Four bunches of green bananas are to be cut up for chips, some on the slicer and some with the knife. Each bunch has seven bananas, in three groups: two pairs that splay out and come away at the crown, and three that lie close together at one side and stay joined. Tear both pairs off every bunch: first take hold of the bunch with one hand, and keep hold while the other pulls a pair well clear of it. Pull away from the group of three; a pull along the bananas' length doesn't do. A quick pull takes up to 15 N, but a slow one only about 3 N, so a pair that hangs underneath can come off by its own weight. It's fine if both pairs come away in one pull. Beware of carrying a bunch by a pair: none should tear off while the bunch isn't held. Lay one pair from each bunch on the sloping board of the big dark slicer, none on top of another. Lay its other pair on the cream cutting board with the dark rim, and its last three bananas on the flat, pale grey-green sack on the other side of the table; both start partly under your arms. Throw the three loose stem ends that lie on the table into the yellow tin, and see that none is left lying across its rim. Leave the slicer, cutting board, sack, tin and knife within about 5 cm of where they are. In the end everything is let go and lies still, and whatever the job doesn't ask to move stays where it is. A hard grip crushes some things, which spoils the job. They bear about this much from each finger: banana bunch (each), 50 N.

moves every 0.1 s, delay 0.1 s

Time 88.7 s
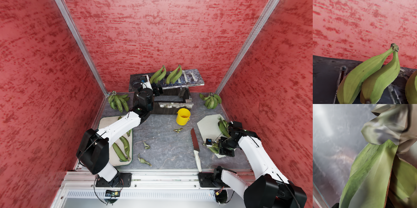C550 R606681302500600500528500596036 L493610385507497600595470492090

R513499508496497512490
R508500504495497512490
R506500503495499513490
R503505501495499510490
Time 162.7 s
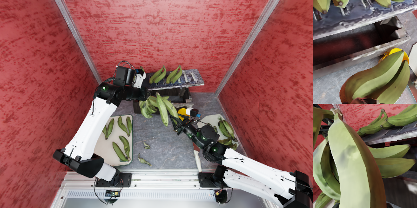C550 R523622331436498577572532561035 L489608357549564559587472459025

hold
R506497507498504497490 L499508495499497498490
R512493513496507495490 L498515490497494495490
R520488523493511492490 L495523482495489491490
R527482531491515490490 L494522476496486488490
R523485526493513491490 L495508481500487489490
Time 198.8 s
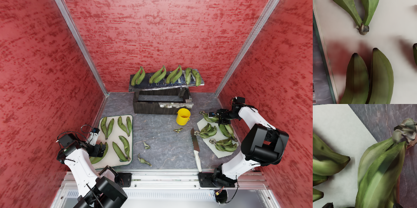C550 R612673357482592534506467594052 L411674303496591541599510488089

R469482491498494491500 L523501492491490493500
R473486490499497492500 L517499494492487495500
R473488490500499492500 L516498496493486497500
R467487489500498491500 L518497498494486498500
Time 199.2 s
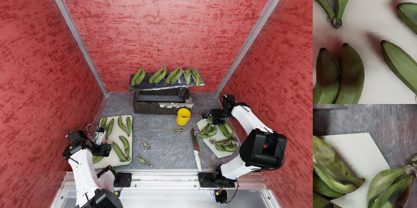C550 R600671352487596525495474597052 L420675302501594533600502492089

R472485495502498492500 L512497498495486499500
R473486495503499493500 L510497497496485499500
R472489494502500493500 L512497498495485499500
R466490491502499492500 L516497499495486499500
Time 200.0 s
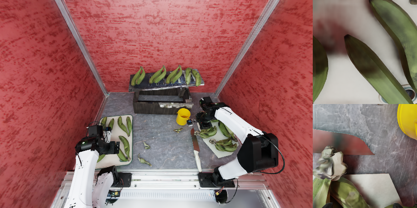C550 R578673343501599514482486597052 L433675301501597524600497507084

R470492498503499496500 L511495501497487500500
R470495502503499495500 L510496500497486500492
R467496505503500495500 L512496500497485500493
R460496505503498494500 L517497499496486500500
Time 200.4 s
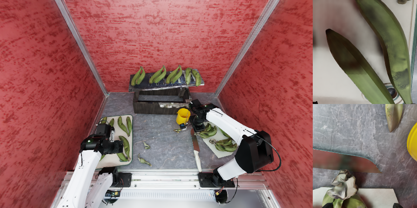C550 R568674338507599511477491597052 L438675301502598522599495513078

R465495506503499497500 L512497500497487501500
R467496508503499496500 L513497500497485501493
R466498511502499495500 L516498499497484501493
R461500513502498494500 L521498499497485500500
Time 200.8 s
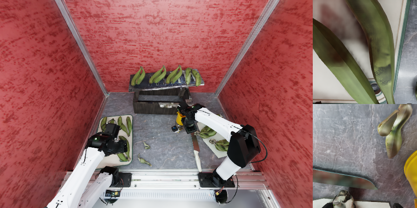C550 R557676337514599509471496596052 L445675300502598518598494521071

R458504512501497494500 L527499497496482500492
R461505513501497493500 L531499495495479500493
R474501512501499495500 L523498497497481501500
R486496510502500498500 L523500495497479501495
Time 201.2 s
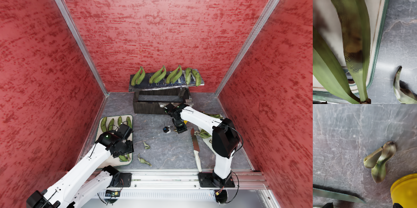C550 R544681339524597507466502594052 L457676298503599510595494529061

R496491506 L526501493497478501495
R497488506504500502500 L526500495498482501500
R496488508504500503500 L526501495498481500500
R495489508504500503500 L523502495498481500500
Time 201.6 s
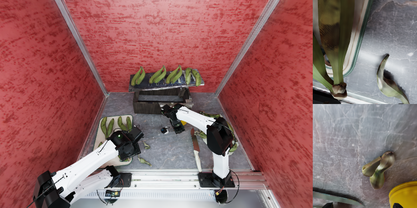C550 R542683339527596505466504594052 L466678294502600505591496542057

R495489508504500503500 L522502494498482500500
R495490508504500503500 L520501495499485500500
R497492505503500502500 L517501497499486500500
R499494503 L514500498500488500500
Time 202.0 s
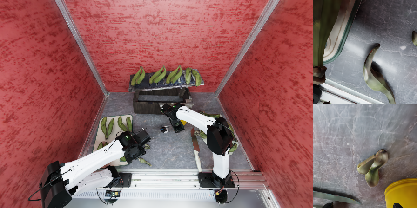C550 R541681340526596507466502594052 L472679291501600502584497554057

R499496502 L511501499499490500500
R499496502 L509501499500492501500
R499496502 L509501499500493501500
R499496502 L509500499500494501500
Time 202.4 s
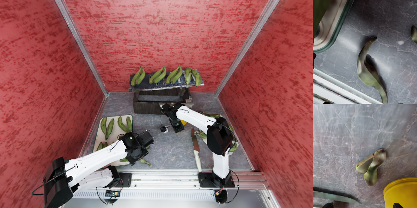C550 R541681341526596508466502594052 L475680290502600501580497560057

R500497501 L509500499500494501500
L506500500500495501500
L504500501500496501500
L502499502500497502500
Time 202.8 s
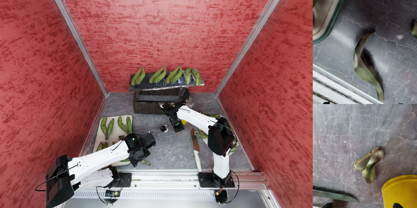C550 R541680341525596509466500594052 L478681289503600501578498563057

L501499503500498502500
L500499503
L499498502
L499498502
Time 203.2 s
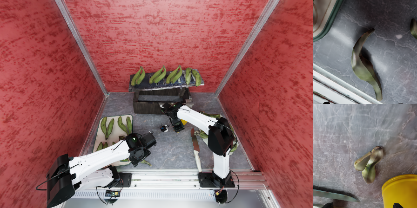C550 R541680341525596509466500594052 L479681289503600500577498564057

L498499501
L497500501
L496501500
L497500500
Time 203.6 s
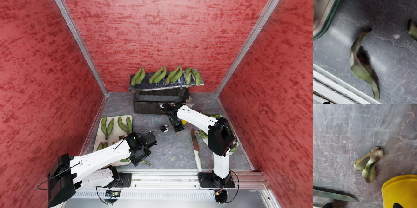C550 R541680341525596509466500594052 L479680290503600500576498565057

L498500500
hold
hold
hold
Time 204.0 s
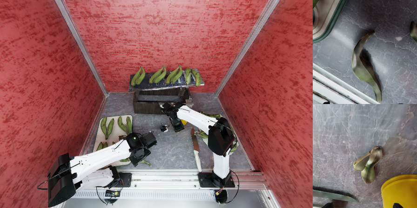C550 R541680341525596509466500594052 L478680290501600500576499565057

hold
R502515504501499501500 L505514500503498500500
R504528510502497502500 L510527501506495500500
R507539511502497501500 L509541500506496500500
R507541513503496501500 L505548501504496500500
R506537511502496501500 L502542503503497500500
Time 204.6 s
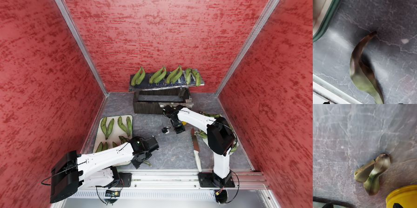C550 R544688342525596509466500594052 L479688288498600503575500566057

R506535507500496500500 L501535503502498500500
R502525506500497500493 L502522503502500498493
R500518504499497499493 L502512502502500498493
R498512502499497499486 L502506502501500498486
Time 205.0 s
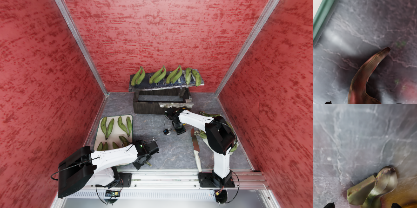C550 R547695343524596511465499593049 L478697288495600503574501567054

R499510501498498499486 L501504501501500499486
R500510499498498498486 L499504500500500499486
R500510498498498498486 L498504499500500500486
R500509499498499498486 L497504499500500500486
